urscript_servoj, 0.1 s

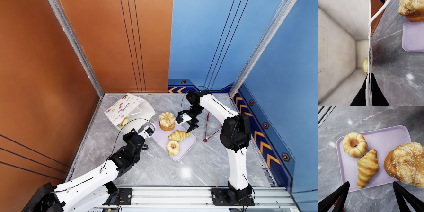R joints 20 129 114 -82 -29 -105, 362 -90 104, -24 42 -88, 85 53 2, 93. L joints -41 59 24 6 -48 44, 295 212 159, 93 18 -33, -23 -45 -87, 2. Camera -54 60 793, 64 1 -76, 1 -100 0
servoj([0.3519, 2.2428, 1.9911, -1.4228, -0.5046, -1.8259]) # right
rq_move(4) # right
servoj([-0.7115, 1.0373, 0.4253, 0.0979, -0.8389, 0.7667]) # left
rq_move(250) # left

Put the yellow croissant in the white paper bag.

servoj([0.3522, 2.2411, 1.9962, -1.4697, -0.5178, -1.8293]) # right
rq_move(3) # right
servoj([-0.7116, 1.0379, 0.4319, 0.0970, -0.8417, 0.7681]) # left
rq_move(255) # left
